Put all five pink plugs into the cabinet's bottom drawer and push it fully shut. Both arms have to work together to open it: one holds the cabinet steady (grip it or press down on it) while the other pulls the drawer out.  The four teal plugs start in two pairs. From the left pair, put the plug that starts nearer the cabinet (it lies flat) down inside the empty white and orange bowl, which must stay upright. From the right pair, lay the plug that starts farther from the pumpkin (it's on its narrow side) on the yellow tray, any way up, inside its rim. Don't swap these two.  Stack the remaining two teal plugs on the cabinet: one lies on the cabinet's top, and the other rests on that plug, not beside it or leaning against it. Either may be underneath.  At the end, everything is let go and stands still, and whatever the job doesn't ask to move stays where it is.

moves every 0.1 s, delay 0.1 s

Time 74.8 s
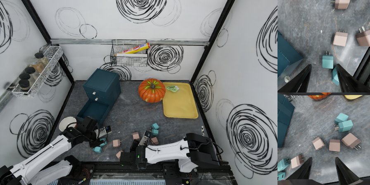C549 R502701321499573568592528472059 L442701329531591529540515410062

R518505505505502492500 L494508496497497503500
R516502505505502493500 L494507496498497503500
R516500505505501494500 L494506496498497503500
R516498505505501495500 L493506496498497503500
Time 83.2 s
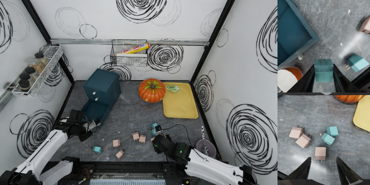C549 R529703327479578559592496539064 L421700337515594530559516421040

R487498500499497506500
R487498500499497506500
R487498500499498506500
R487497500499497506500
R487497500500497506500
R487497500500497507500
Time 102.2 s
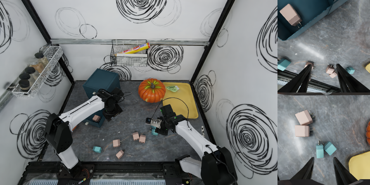C549 R528699344468591525522482596049 L459689360504599514576488563062

R496503495498498503500 L495501505503498504500
R495503495498498503500 L495500505503498504500
R495502495498498503500 L495500504503499504500
R495502495498498503500 L494500504503499505500
R495502495498498503500 L494500504503499505500
R495502495498498503500 L494500504503499505500
R495502495498498503500 L494500504503499504500
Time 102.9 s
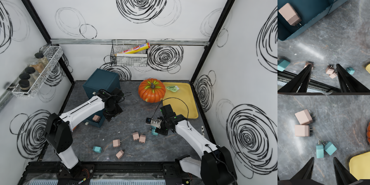C549 R528700344468591524522482596049 L459690360504599515576488563062

R496502495498498503500 L494500504503499505500
R497502496 L495500504502499504500
R498501498 L495500503502499503500
L496500503502499503500
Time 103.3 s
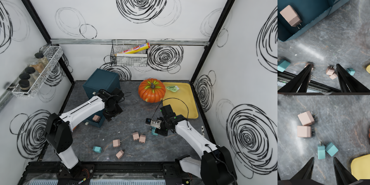C549 R527700343466591523521484596049 L459690361503599515576488563062

L496500503502499503500
L496500503502499503500
L496500503502499503500
L496500503502499503500
L496500503502499503500
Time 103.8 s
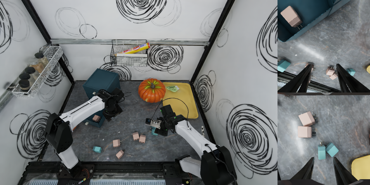C549 R527700343465591522521485597049 L458690361502599516576488563062

L498500502
hold
hold
hold
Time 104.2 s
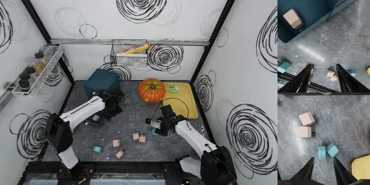C549 R527700343465591522521485597049 L458690361500598517576489564062

hold
R499505501498500499500 L501500496500503500500
R497510502496500498500 L502501493500506500500
R496520503491499496500 L504502483501513500500
R494525504489498495500 L506500476502519500500
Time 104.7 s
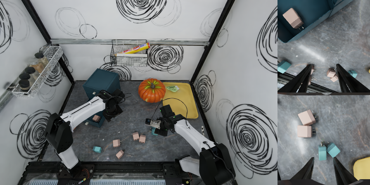C549 R527703343466592518521489597049 L458691360499599516578491562062

R494523506490499495500 L508495471503524499500
R493516508492499496500 L510489471505527497500
R494507508496499498500 L510490472505529497500
R495503508498499498500 L510493470505530497500
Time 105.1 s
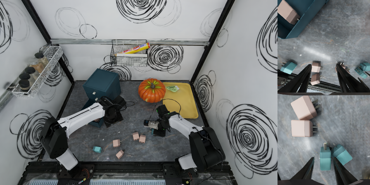C549 R527713343471596504520502598049 L460693350500599516590493544062

R496499505 L511494470504530497500
R497499504 L512495469504530496500
R498499502500499499460 L513494470504530496500
R498499502500499499460 L513494469503530495500
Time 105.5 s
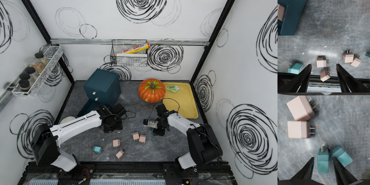C549 R526713344471596503520503598040 L461694340504598518598493516062

R498499501500499499469 L514494469503530495500
R498499501500499499475 L513495468503530495500
R498490500502500500475 L513496467502530495500
R498481500504500501475 L513496467502530495500
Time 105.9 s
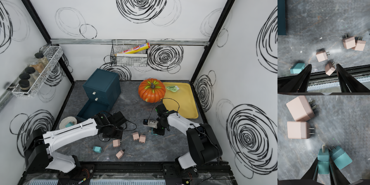C549 R526714344471596503520503598025 L464695329510598517599493487062

R499466500508500502490 L513495472502526494496
R500454500511500503490 L512495475501523494500
R501450500511501504490 L510495480501519494500
R509451505509506503490 L509495482501517494500
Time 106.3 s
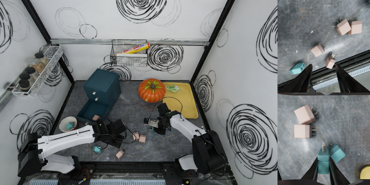C549 R526705344468594511520495598025 L466695320514598515593492463059

R516455508507510502490 L509495482501516495500
R519462509505512501490 L509494484500514495500
R523474516502514500490 L509494486500513494500
R527485523499515499490 L507495487500512494500
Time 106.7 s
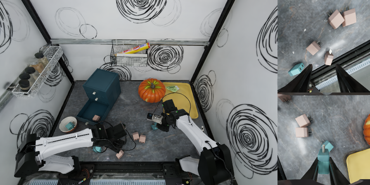C549 R530693348467592522528487595025 L468696316517598514587492451059

R531492530498517499490 L507495486500512494500
R521495522498512499490 L507494489500510495500
R518496524499510499490 L507495491500508495500
R519495529500510500490 L506496492499508495500
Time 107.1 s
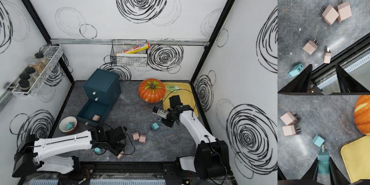C549 R538693355471592524542490590025 L468696313519597513582492443059

R524496538501512500490 L506498491499508496500
R520496532501510500490 L506497492499507496500
R518495533502509500490 L506497491499507496500
R519494537503510500490 L506498491499507496500
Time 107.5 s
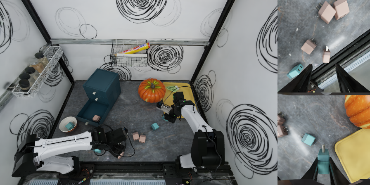C549 R545695363473593525551492586025 L469697311519598512579492439059

R524494543503512500490 L506500491498507496500
R519494536503510499490 L506499492498506496500
R519495536502510499490 L506499493498506496500
R521495537502510499490 L506500493498505497500
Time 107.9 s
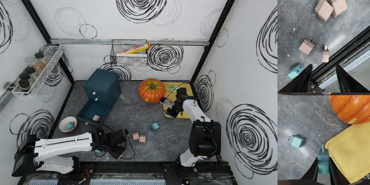C549 R552696373475593527559492580025 L469698310519598511577492436059

R526497541501512499490 L505501493498505498500
R523497534501511499490 L505501494498505498500
R518499529500509498490 L504502495498504498500
R515501524500508498490 L504503495498504498500
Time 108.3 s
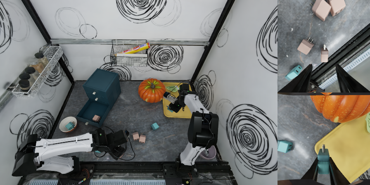C549 R558697383477593529566493575025 L470698309519598510575492434059

R515502522499508498490 L504503495498503498500
R515503518499507498490 L505502495498503498500
R513501517499507498490 L505501496498503498500
R510499514500505498490 L504501496498503498500
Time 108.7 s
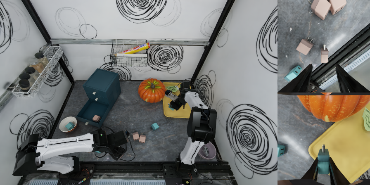C549 R561699389479594528570495571025 L469700308518598510575493434059

R507500510499504498490 L504501497498502498500
R506502507498504498490 L504502496498502498500
R506504506498503498490 L504502496498503498500
R506505505497503498490 L504503496498503498500
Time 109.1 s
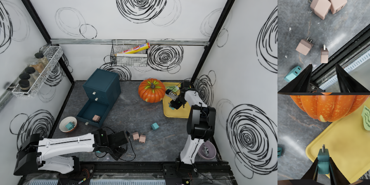C549 R562701391479594527572496570025 L470700308517598509574493434059

R506503505498503498490 L504502496498502498500
R505500505499503498490 L504501496498502498500
R505497504499503498490 L504500496498502498500
R505496504500502498490 L504499497498502498500
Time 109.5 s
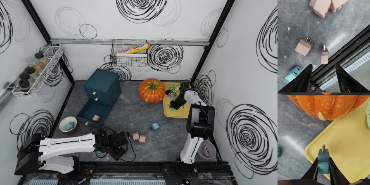C549 R563703391479594526572497569025 L470701308517598509574493433059

R505496504500502498490 L504499497498502498500
R504497503500502498490 L504499497498502497500
R504497503500502498490 L504498497498502497500
R504497503499502498490 L504498497498502497500
